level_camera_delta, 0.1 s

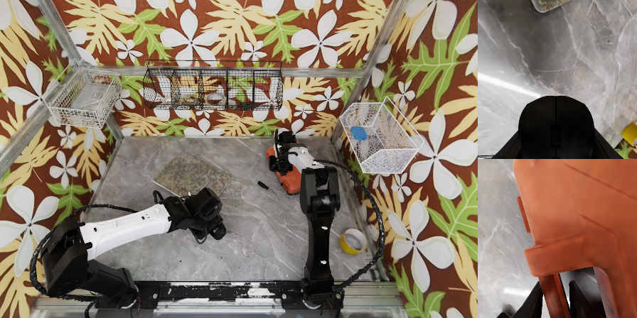R 174 850 631, -17 93 34, 98 17 5, 27. L -84 785 329, 33 91 24, 74 -40 54, 57. Camera 882, 1 78 63, 100 -1 0

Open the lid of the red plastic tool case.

R506472508508503495495 L500500500500500500474
